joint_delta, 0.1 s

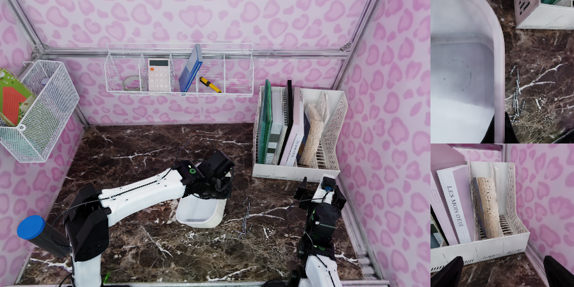R joints -16 45 5 34 6 0, 285 -400 178, 92 -37 -11, -36 -93 3, 92. L joints -56 112 93 -41 -3 -44, 288 -91 143, 32 -37 -87, -22 -92 31, 4. Camera -119 -63 885, 64 0 -77, -1 -100 -1

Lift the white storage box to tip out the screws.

L471560529409373528496
